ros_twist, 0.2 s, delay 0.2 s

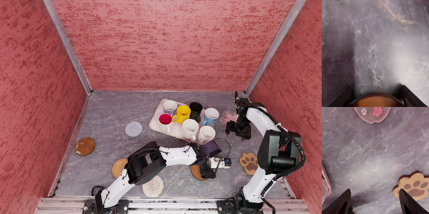R 332 -349 85, -1 -8 -100, -36 -93 8, 75. L 175 -209 14, -4 -53 -85, -100 9 0, 76. Camera -119 62 883, 63 0 -77, 0 -100 1

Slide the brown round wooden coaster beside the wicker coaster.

right_twist: {linear: {x: 0.000, y: 0.000, z: 0.000}, angular: {x: 0.00, y: 0.00, z: 0.00}}
right_gripper: {position: 0.075}
left_twist: {linear: {x: 0.083, y: 0.212, z: -0.001}, angular: {x: 0.02, y: 0.00, z: 0.09}}
left_gripper: {position: 0.075}
